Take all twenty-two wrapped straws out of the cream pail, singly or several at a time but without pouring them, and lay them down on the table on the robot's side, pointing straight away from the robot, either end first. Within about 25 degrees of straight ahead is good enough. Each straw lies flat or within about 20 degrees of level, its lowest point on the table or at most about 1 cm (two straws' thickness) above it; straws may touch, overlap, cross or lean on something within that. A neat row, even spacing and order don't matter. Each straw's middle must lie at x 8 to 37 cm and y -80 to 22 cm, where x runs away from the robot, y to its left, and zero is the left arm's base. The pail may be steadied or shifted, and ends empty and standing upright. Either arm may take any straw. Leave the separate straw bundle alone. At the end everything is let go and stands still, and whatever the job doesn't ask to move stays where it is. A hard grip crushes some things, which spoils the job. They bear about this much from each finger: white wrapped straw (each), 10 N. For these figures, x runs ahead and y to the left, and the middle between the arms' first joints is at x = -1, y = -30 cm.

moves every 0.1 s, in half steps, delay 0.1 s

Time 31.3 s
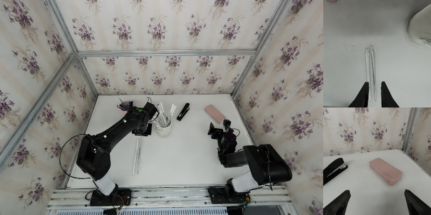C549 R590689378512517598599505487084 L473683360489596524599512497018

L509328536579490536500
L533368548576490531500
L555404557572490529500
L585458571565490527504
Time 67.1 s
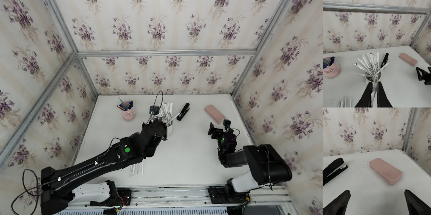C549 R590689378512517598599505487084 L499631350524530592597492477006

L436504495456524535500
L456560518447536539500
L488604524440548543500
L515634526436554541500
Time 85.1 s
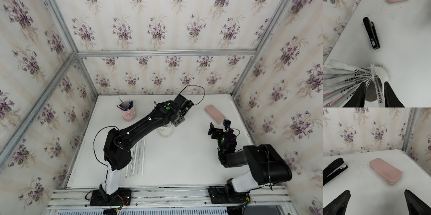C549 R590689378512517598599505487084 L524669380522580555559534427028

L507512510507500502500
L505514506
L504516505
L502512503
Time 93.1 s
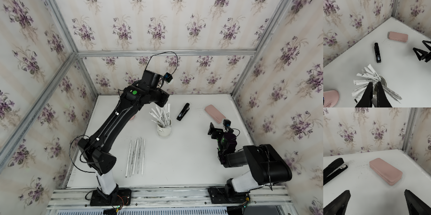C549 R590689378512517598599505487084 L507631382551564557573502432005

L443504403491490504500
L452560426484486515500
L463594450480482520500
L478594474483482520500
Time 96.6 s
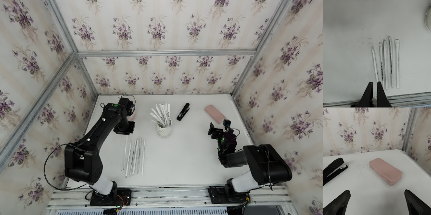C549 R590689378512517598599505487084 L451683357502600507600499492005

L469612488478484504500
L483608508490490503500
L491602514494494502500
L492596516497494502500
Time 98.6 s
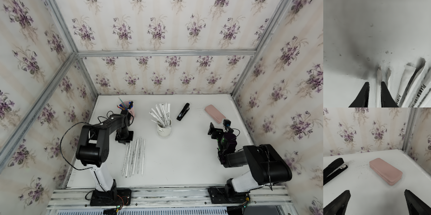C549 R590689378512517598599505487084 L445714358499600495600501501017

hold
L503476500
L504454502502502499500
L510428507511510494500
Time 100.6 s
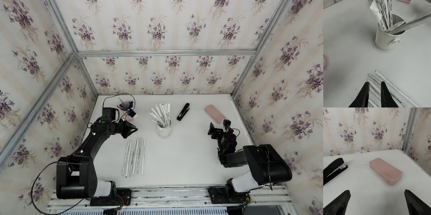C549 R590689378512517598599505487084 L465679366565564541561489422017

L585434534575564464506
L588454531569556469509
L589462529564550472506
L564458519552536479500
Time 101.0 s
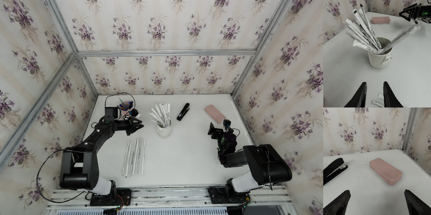C549 R590689378512517598599505487084 L475676371583543536539501408027

L538452514542524486500
L520450507533516490500
L515458504527512492500
L514464502522510493500
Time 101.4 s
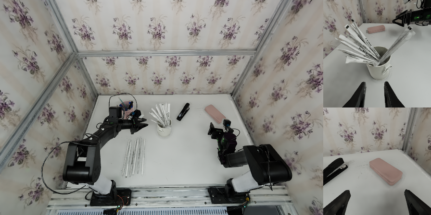C549 R590689378512517598599505487084 L479675373588535533532510406028

L513466500521510494500
L512472499516508495500
L508480497512506496500
L504486499509504498500
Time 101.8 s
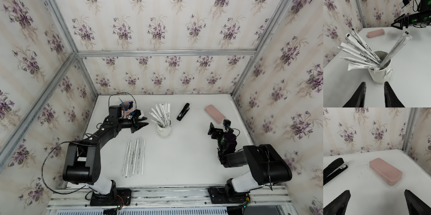C549 R590689378512517598599505487084 L481672373590531532529515405028

L502492499
L499496498
hold
hold
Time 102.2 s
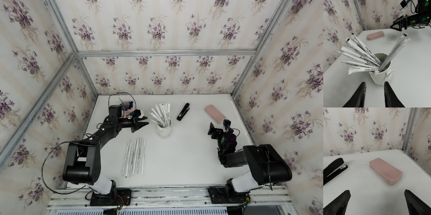C549 R590689378512517598599505487084 L481671373590529532527518406028

hold
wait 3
L511506504
L523508508
L539514516
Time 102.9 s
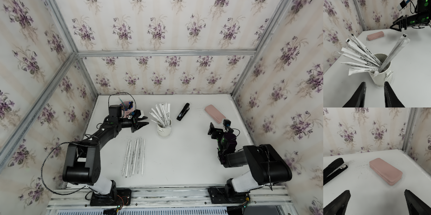C549 R590689378512517598599505487084 L482670373591529531527519405028

L548520524
L543528530496492501500
L537530532494490502500
L519524528496490501481
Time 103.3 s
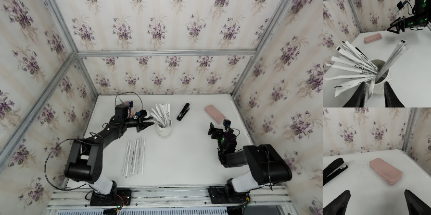C549 R590689378512517598599505487084 L490671374591528529524519405028

L506518525496490501481
L498514521498492501490
L499516518497492502500
L498516517497494502500
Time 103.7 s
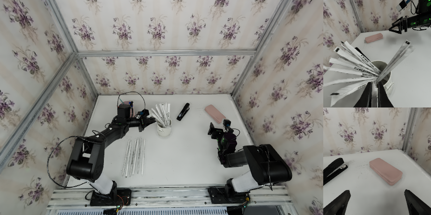C549 R590689378512517598599505487084 L492672375591528530525519405008

L499516516496494501500
L500512513
L499506508
L499498506
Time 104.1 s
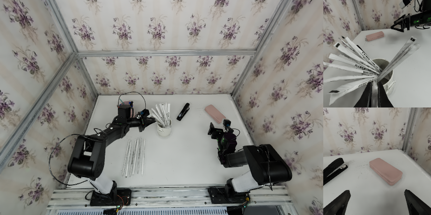C549 R590689378512517598599505487084 L491674376590530532528517405008

hold
hold
L500498500500500500508
L500498500500500500508
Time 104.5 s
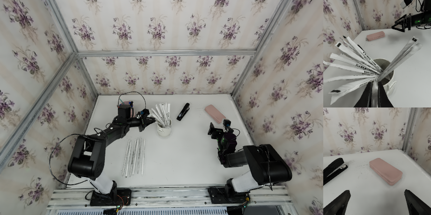C549 R590689378512517598599505487084 L491674377590530532528517406009

L500498500500500500496
L500498500500500500492
hold
hold
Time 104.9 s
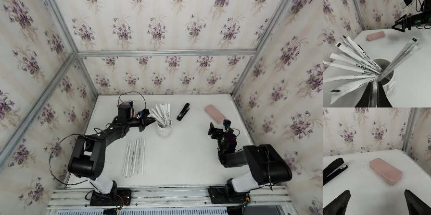C549 R590689378512517598599505487084 L491674377590530532528517406006

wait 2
L495482496
L488468491
L473434480500500503500
L462404469501502504500
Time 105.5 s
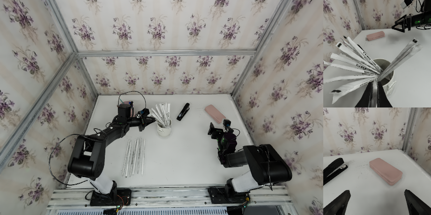C549 R590689378512517598599505487084 L491673377590530532528516405006

L447374459501502504500
L441368447496504505500
L438378434491506504500
L438386424487508502500
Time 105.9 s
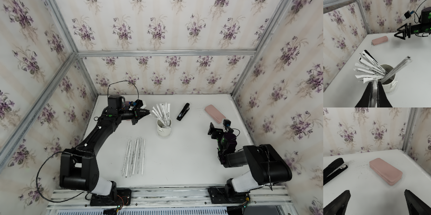C549 R590689378512517598599505487084 L483651375588531536530522407006

L447396415482506503500
L456398408480502503500
L493422393472490506500
L523444383466476511500
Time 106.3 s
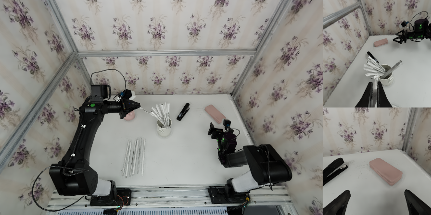C549 R590689378512517598599505487084 L473631369586534537532521408006

L546490401457460520500
L553520433452446526500
L540566490447432529500
L524600532445420533500
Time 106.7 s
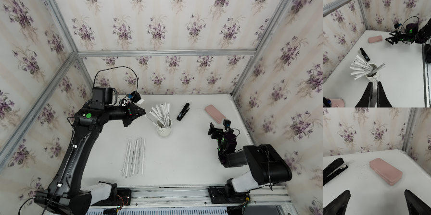C549 R590689378512517598599505487084 L484625352578548540540511409006

L512614556449414535500
L509618563453414537500
L501598554464424532500
L495572546473434528500
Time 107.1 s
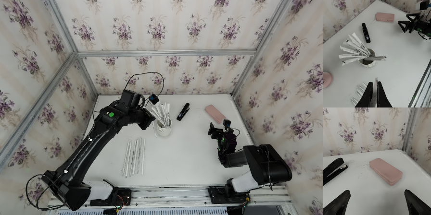C549 R590689378512517598599505487084 L493642356553572545566499425006

L482536529488452517500
L479512516494468509500
L479502506499482506500
L484498502500490503500
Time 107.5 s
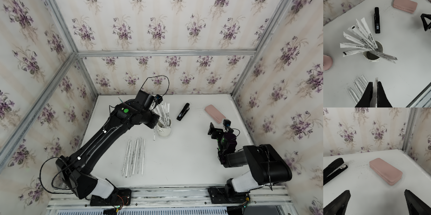C549 R590689378512517598599505487084 L493649361536580548580499440006

L490498500500494503500
L492498499
L492498499
L494500499
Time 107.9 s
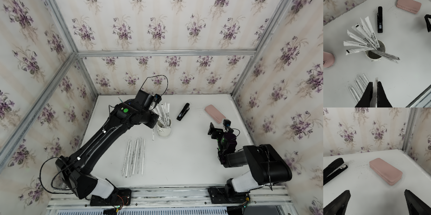C549 R590689378512517598599505487084 L492649361534580549582500443006

hold
hold
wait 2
L491514484491490502500
L482528469482480506500
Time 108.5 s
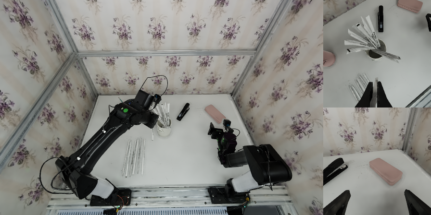C549 R590689378512517598599505487084 L492649361533581549582500443006

L471550447467466510500
L460566430458456514500
L453578420449448515500
L444586415444442519500
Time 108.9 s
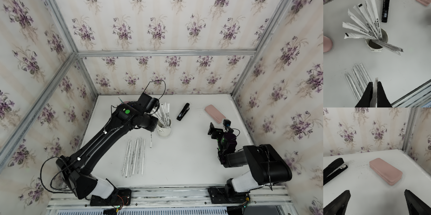C549 R590689378512517598599505487084 L489654354524588542590496456006

L443590413443440520500
L443594410441440521500
L449598421446448521500
L454600432452454519500
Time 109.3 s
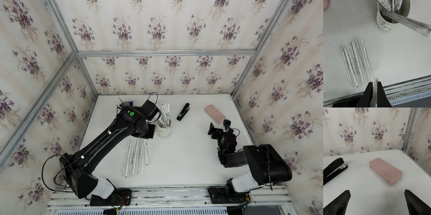C549 R590689378512517598599505487084 L482664343508597523598496483006

L468600467465468514500
L480602497474478509500
L490600533485488504500
L496598555493492500500
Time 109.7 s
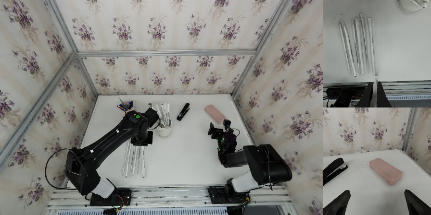C549 R590689378512517598599505487084 L477678339499600508600501499006

L499600558
L502604556
L502608546
L503610540497506500500
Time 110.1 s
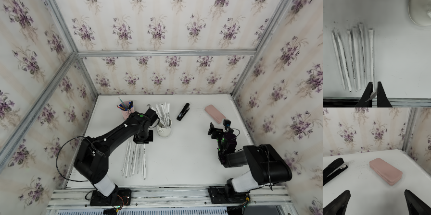C549 R590689378512517598599505487084 L477693349498600506600502503006

L503604530
L502598523
L499580516
L497566510
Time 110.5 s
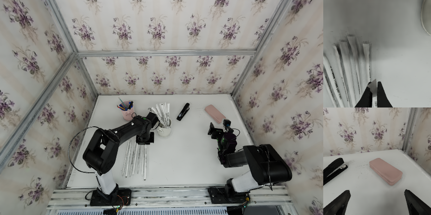C549 R590689378512517598599505487084 L477707354498600506600502502006

L497544502499502498512
L496530498497502500512
L492522493496502501507
L490520487494502502500
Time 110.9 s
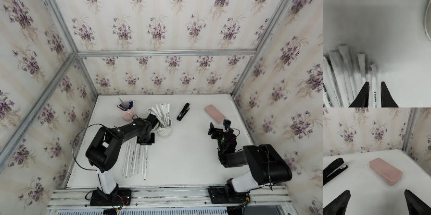C549 R590689378512517598599505487084 L478711356500600508600500502017

L488522484492502503500
L487522482491502504500
L488518484491502504500
L493512488494500502500
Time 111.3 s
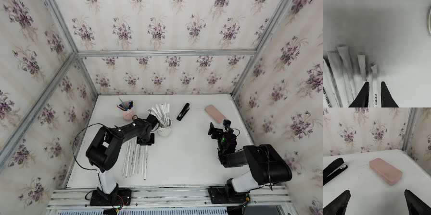C549 R590689378512517598599505487084 L478713356499600508600500501017

L496504491
L498502494
hold
hold
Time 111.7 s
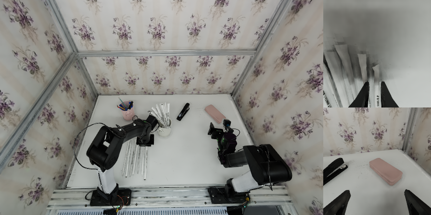C549 R590689378512517598599505487084 L477714355499600506600501501017

L500476497
L500456497500502500500
L504432502509510498500
L513408510521518494500
L521402514536530491500
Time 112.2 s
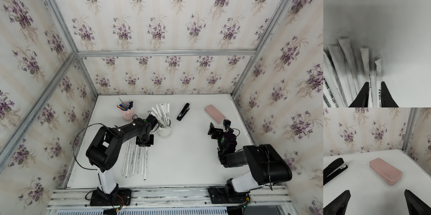C549 R590689378512517598599505487084 L476711353498600504600502499017

L526406518546540491500
L528422517551550492500
L528434517554554492500
L530436523558556491500
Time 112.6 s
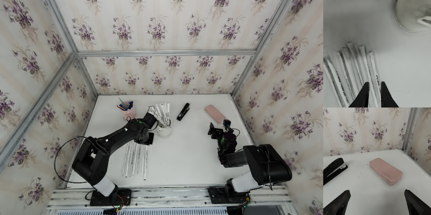C549 R590689378512517598599505487084 L478699353506598521598498481017

L537428530564556489500
L542422533566558488500
L545418537568558487500
L548418537568558487500
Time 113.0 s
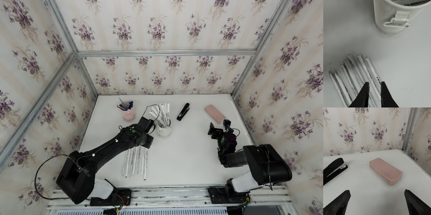C549 R590689378512517598599505487084 L480693353518590540589502455017

L552420533568560484500
L558422531567560483500
L563422531568562481500
L566424531570562480505
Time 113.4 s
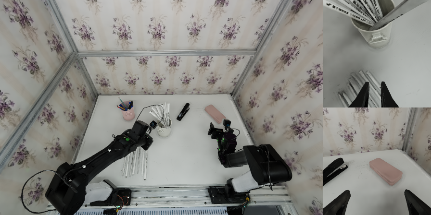C549 R590689378512517598599505487084 L485687355535577553574513434017

L567422530572562479505
L570418527573562478505
L572412526574564475500
L572412523574564475500
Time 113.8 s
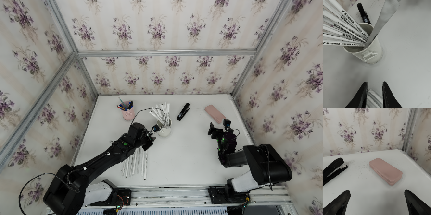C549 R590689378512517598599505487084 L491685357555561557554526420023

L570416520572562476500
L562424513566556478505
L555424507560550480505
L540430503547534483500
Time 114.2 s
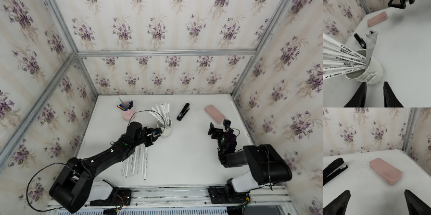C549 R590689378512517598599505487084 L498681360573543552535542416027

L528440501535522486500
L519450498526514488500
L513460500520510490500
L511466502516506491500
